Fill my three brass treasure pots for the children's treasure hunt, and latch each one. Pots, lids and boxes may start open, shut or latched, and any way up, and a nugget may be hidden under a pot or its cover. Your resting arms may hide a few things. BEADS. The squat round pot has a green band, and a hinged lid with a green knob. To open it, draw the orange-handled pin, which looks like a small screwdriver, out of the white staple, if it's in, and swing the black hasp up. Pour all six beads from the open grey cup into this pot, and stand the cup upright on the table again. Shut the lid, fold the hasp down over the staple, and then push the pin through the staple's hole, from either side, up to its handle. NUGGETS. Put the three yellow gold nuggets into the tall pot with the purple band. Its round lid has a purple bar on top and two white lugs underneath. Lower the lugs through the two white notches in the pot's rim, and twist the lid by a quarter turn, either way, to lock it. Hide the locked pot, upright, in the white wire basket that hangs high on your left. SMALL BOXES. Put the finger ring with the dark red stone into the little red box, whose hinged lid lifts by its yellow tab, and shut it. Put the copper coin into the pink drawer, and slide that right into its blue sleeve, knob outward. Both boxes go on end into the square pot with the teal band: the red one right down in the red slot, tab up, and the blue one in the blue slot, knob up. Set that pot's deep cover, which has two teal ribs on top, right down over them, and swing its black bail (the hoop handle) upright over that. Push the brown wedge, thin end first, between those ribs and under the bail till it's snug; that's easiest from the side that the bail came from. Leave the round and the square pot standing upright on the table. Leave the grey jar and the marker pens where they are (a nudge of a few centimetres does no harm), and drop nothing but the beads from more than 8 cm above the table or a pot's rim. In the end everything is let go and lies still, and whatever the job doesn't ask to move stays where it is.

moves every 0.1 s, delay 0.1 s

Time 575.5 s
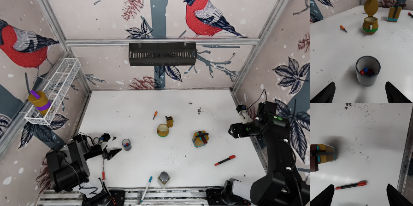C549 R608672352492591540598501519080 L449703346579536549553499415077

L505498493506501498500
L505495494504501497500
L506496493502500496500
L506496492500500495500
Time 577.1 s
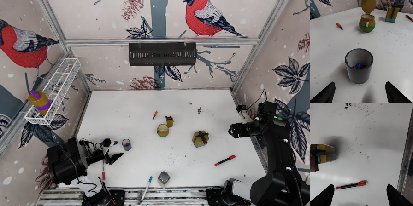C549 R608672352492591540598501519080 L452707343581532550553498415077

L509500525504497502500
L510501523504497502500
L514505517502498502500
L516509513500500502500
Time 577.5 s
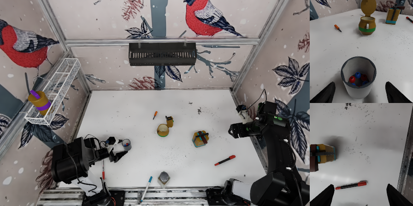C549 R608672352492591540598501519080 L457708347582530549552498415077

L510509511
L502506511501497503500
L496503512502496504500
L496503510502497504500
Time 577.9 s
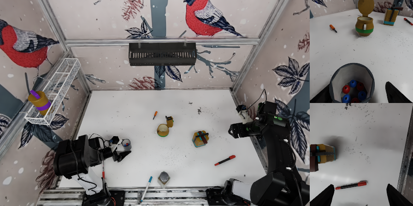C549 R608672352492591540598501519080 L461709347583529547551495414077

L497504508502497504500
L497504508502498504500
L498504507501498504493
L499503504501499503493
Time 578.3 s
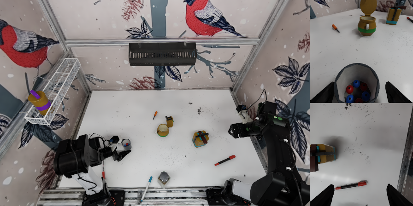C549 R608672352492591540598501519080 L461709349582530549552497415076

L499501503501499502486
L499500502501500501486
L500500501500500500486
L500500500500500500486
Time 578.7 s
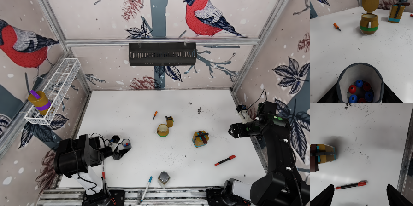C549 R608672352492591540598501519080 L461710350581532550553499415058

L500499500500500500486
L500499500500500500492
L500499500500501500493
L500499500500500500493
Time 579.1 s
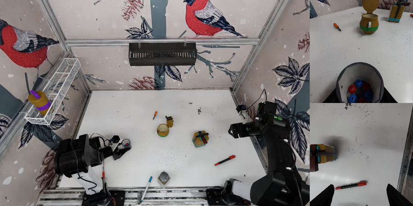C549 R608672352492591540598501519080 L461710350581532550553499415050

hold
hold
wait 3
L495482510496492500490
L490464521492484500490
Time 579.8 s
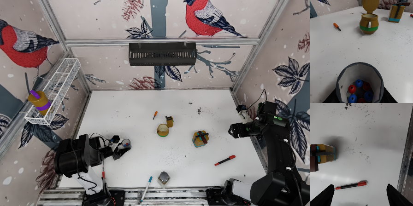C549 R608672352492591540598501519080 L460710350580532550554498416050

L508460520490480499490
L527468515488478497490
L542486508484477494490
L541495509484474494490
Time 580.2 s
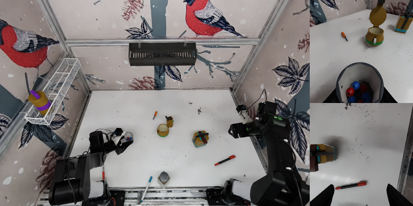C549 R608672352492591540598501519080 L468698353574536557562495422050

L536496516486470495490
L534495520489468495490
L537495521489467496490
L541492525491467496490
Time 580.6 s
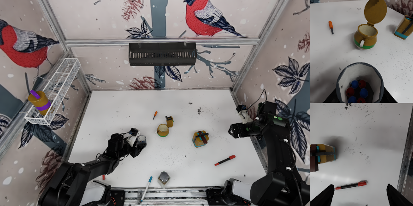C549 R608672352492591540598501519080 L486701350566548558573480434050

L549490527491467496490
L552494525489466496490
L563488523492471495490
L572481522495477493490
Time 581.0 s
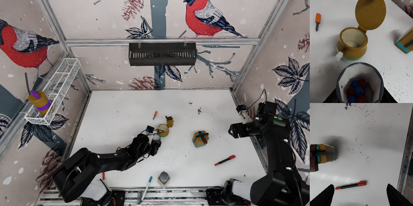C549 R608672352492591540598501519080 L507701352554556563584473452050

L547483520499482494504
L518489517501486496490
L494496513501489498493
L491498512502491499493
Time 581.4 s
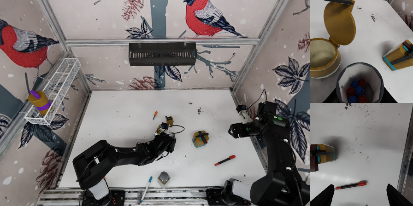C549 R608672352492591540598501519080 L524697354549557566587467463050

L495495511503493498493
L496494511503494498490
L497495510503496498490
L499495508503497498490
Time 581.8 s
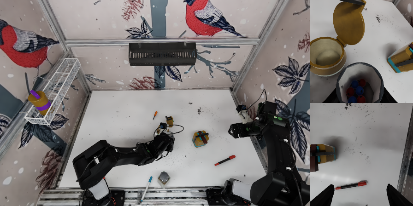C549 R608672352492591540598501519080 L522698355546557568589468467050

L502495506502499498490
L503496503
L503496501501500499504
L503496501
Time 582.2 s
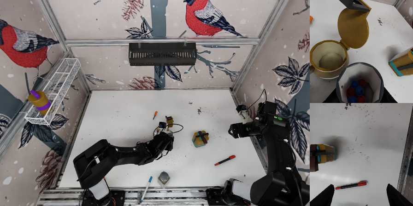C549 R608672352492591540598501519080 L522697357545556570589468469050

L502497501501500499490
L502498500
L502499499
hold
